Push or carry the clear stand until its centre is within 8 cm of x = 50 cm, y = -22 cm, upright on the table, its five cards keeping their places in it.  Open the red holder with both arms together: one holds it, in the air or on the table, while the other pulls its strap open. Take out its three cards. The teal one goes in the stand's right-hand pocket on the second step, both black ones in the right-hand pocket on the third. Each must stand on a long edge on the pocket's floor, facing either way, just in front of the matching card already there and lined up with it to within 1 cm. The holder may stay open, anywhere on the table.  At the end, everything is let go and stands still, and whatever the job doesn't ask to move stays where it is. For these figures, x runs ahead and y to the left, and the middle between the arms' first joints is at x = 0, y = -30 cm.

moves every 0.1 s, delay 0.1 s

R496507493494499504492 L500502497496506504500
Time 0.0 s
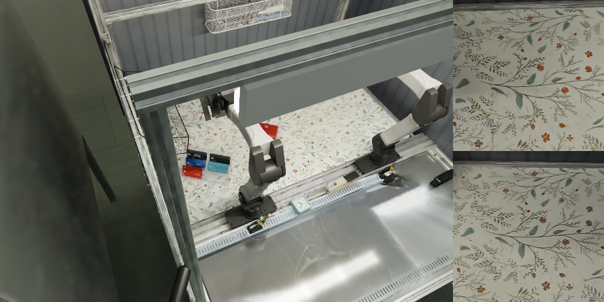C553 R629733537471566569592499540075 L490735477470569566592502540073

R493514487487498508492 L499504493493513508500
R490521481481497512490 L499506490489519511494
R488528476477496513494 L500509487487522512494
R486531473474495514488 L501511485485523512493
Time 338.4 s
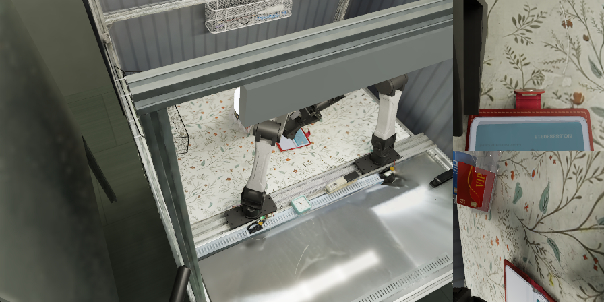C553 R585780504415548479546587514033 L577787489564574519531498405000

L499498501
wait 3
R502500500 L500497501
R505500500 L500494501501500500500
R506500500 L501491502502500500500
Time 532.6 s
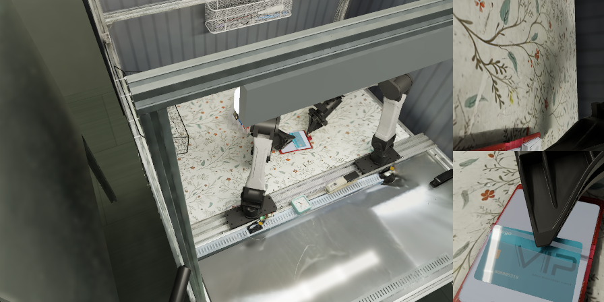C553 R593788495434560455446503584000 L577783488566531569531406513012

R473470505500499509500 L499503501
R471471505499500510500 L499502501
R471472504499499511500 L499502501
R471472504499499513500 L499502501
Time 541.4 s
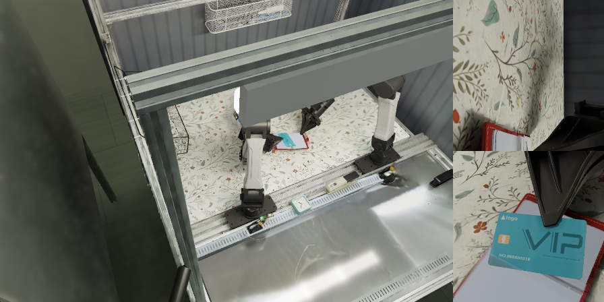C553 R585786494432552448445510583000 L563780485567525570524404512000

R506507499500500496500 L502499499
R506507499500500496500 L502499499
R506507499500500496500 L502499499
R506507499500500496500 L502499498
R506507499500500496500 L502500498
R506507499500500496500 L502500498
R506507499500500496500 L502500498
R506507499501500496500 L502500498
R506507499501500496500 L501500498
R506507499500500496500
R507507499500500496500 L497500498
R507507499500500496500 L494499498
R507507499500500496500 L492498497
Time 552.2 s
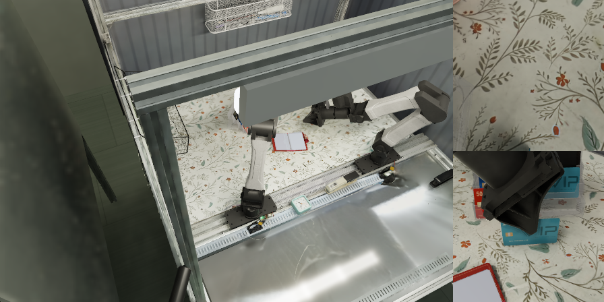C553 R585769499418543538541499591000 L549783516521577561595499469000

L501491508505500499514
L501491508505500499508
L501491508505500499507
L502484514507500499500
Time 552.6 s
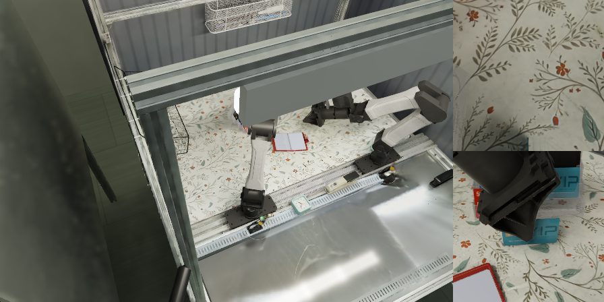C553 R585769499418543538541499591000 L548785514520579558595498469007

L503479518509500498507
L503480518509500498500
L503480517509500498500
L502482515508500499500
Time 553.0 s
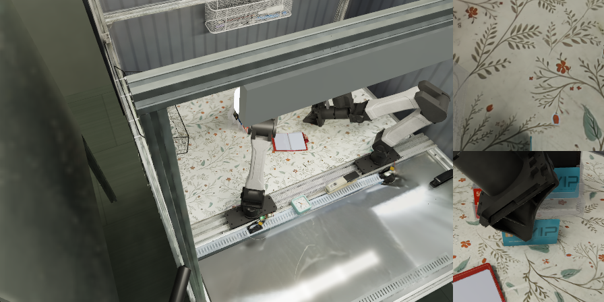C553 R585769499418543538541499591000 L548785515521578560595499469005

L502484511506500499500
L501488506504500499500
L500491500
L498493495
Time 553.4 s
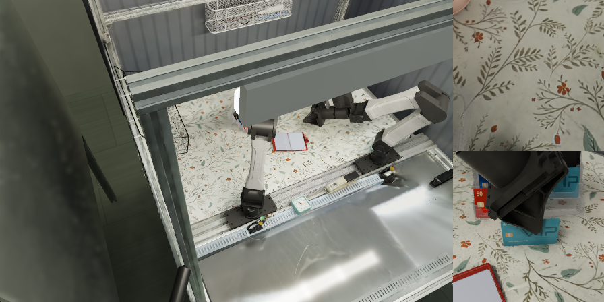C553 R585769499418543538541499591000 L549782518521575563595499469005

L497495492
L497499489
L497504486
L496508483496500501500
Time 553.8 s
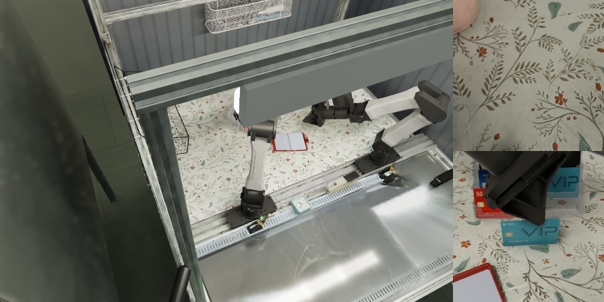C553 R585769499418543538541499591000 L549778519522572566595500469005

L496510485495500501500
L497510487496500501500
L497510488496500501500
L497509488496500501500
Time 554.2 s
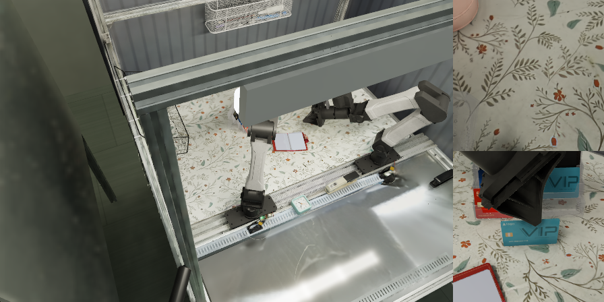C553 R585769499418543538541499591000 L549778518522572566595500469005

L497509489496500501500
L497509489496500501500
L498508490496500501500
L498507493497500501500
L498504495
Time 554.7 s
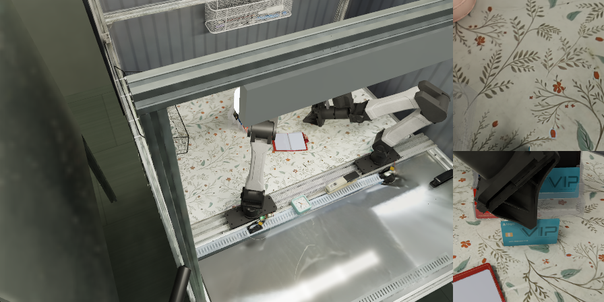C553 R585769499418543538541499591000 L549779516522573564595499469005

L499502497
L499501498
hold
hold
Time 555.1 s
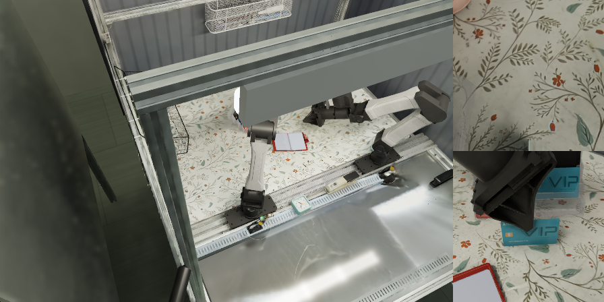C553 R585769499418543538541499591000 L548780515522574563595499469005

hold
L499500500500500500495
L499500500500500500495
hold
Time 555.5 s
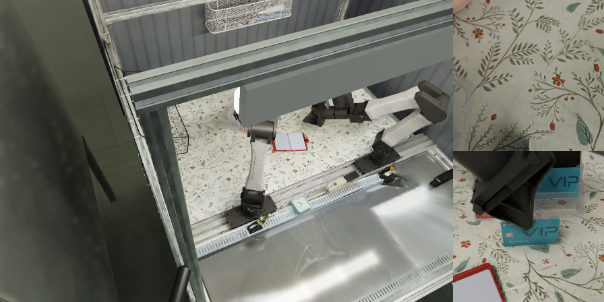C553 R585769499418543538541499591000 L548780515522574563595499468000

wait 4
L500494501502500500500
L500487502503500499500
L499472505503500499500
L498458509502500498500
L494445516500500497500
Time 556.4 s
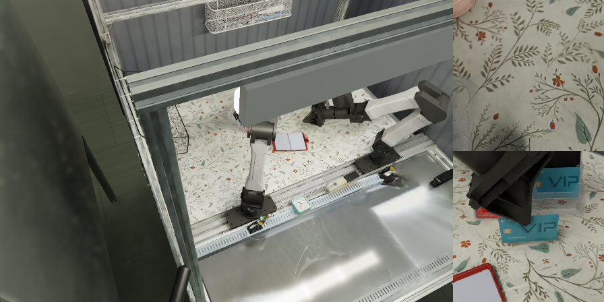C553 R585769499418543538541499591000 L548777514521574564595499469000

L492435522499500495500
L484450525497501494500
L478474524494501494500
L477504518490502495500
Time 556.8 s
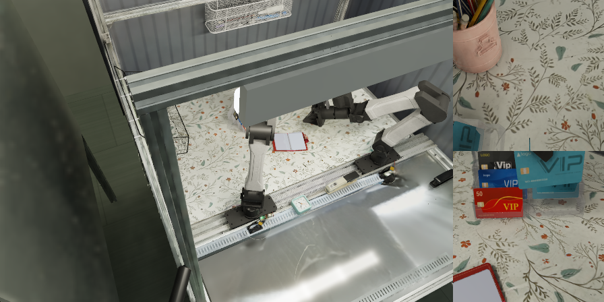C553 R585769499418543538541499591000 L542751526524567570595496470000

L479527515486502495500
L484530512486503495500
L488521514490504495500
L491512514495504495500
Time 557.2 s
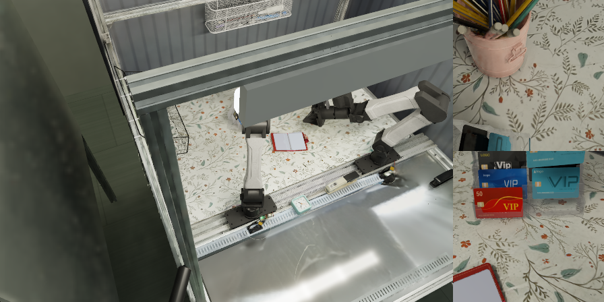C553 R585769499418543538541499591000 L534755531526573563595490472000

L494508512497503496500
L496511509497503497500
L497515508497502498500
L497518507497502498500
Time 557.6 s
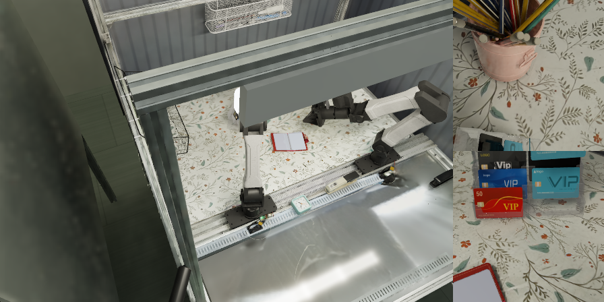C553 R585769499418543538541499591000 L531755534529573562595487470000

L496519507497501498500
L495518508497501499500
L495516509
L496514509
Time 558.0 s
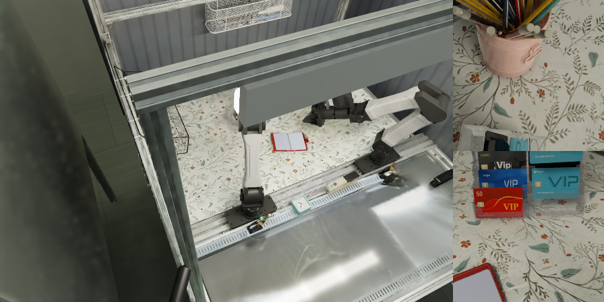C553 R585769499418543538541499591000 L528757534530574561595486471000

L499512508
L500512506
L502512506
L502511506
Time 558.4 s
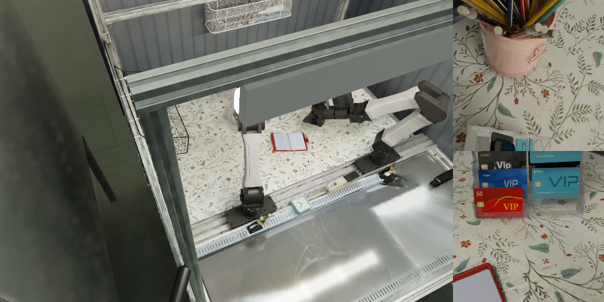C553 R585769499418543538541499591000 L528758535530574560595486470000

L502511506
L502512506
L501511505
L501507503
L501501502
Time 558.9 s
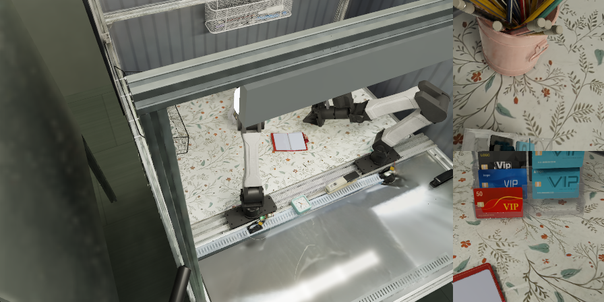C553 R585769499418543538541499591000 L528761536531575559594485470000

L501496502
L501496501
L500497500
hold
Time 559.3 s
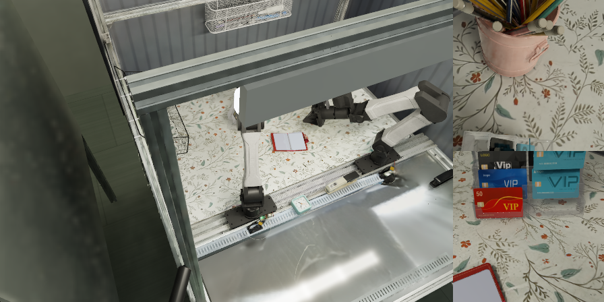C553 R585769499418543538541499591000 L528761536531575559594485470000

hold
L501504499501500499500
L501509499
L501514499500500498500
L500514499
L500507502
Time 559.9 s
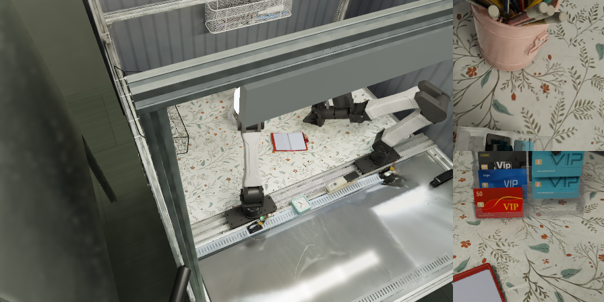C553 R585769499418543538541499591000 L529764535532575558594484469000

L499508502
L499509501501499498500
L499510500
L500511499
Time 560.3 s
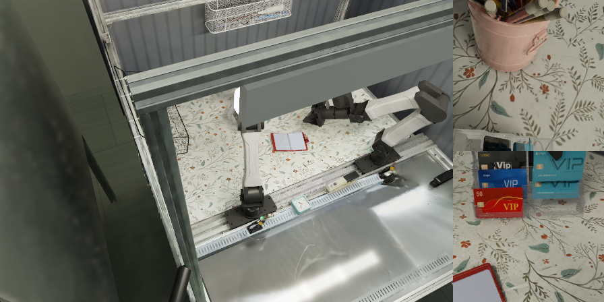C553 R585769499418543538541499591000 L529767536533574558593483469000

L499510500500499497500
L500509500
L499507501
L499507500
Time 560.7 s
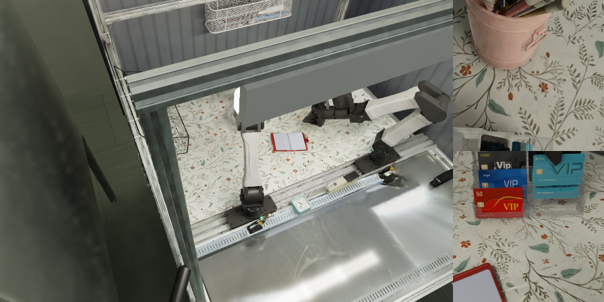C553 R585769499418543538541499591000 L529768536534574559593482468000

L499507499
L499507499
L499507498
L499507498
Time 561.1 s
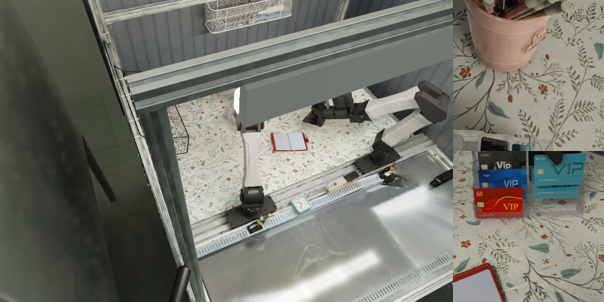C553 R585769499418543538541499591000 L529768536534573559593482468000

L499506498
L499503499
hold
hold
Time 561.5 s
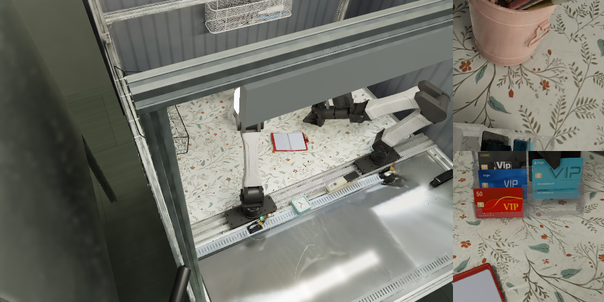C553 R585769499418543538541499591000 L529770536534573559593481470000

hold
hold
hold
L501503499
L502506499499500499500
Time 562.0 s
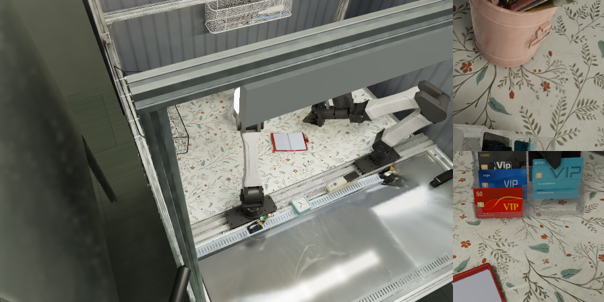C553 R585769499418543538541499591000 L529770536534573559593481470000

L502507499
L503507500
L503508500
L503509500500500499500
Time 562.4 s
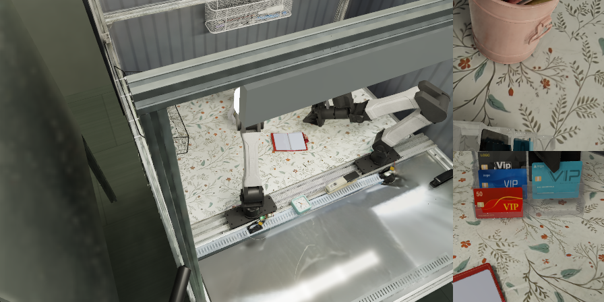C553 R585769499418543538541499591000 L529772535535574558593480470000

L503509500
L503507501
L503505502
L502503502
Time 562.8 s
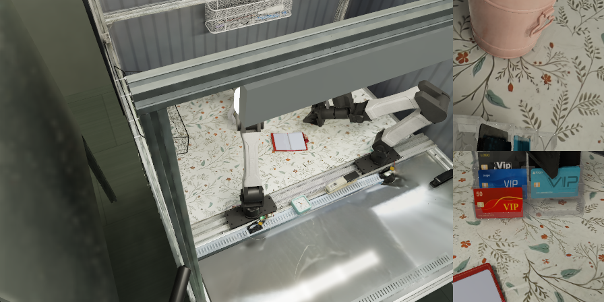C553 R585769499418543538541499591000 L529774535535573558593479470000

L502502501
L502503500
L502503500
L502503500
